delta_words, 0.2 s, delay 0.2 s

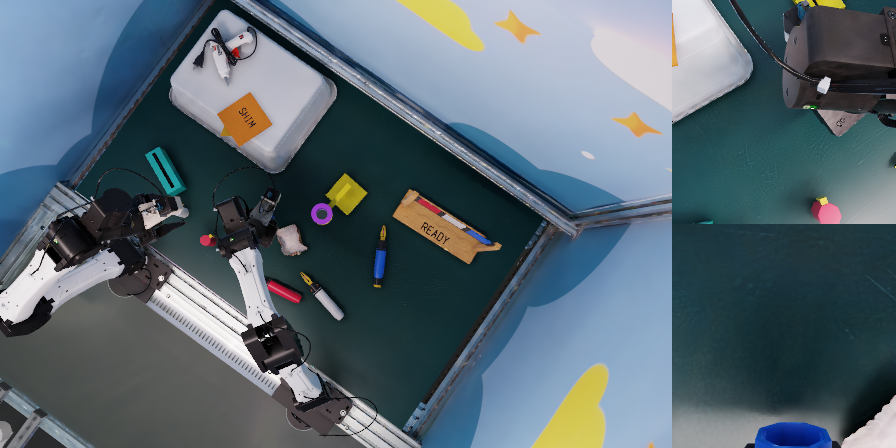R -184 1416 112, 22 92 32, 87 -4 -49, 27. L -362 1192 110, 65 72 23, 35 -1 -94, 48. Camera 1471, 0 100 7, 100 0 0

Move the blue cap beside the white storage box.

R left 27 down 26 away 58 tipaway 7 ccw 7 tipright 2 close 27 L right 0 tipaway 0 open 1
